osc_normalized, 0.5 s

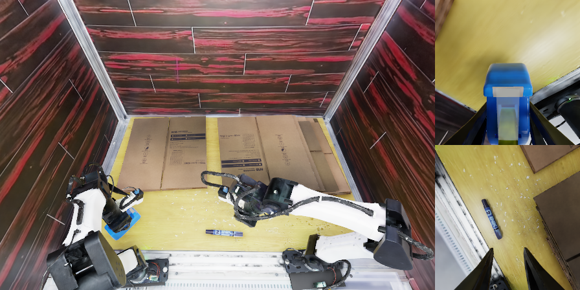R 141 -58 141, 17 29 -94, 87 -50 1, 46. L 156 376 77, -2 -1 -100, -71 -71 2, 56. Camera -120 35 874, 61 -3 -79, -6 -100 -1

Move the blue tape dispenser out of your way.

[-0.025, 0.035, -0.043, -0.070, 0.019, 0.096, 0.03, -0.028, -0.014, -0.211, -0.010, 0.027, 0.013, 0.14]
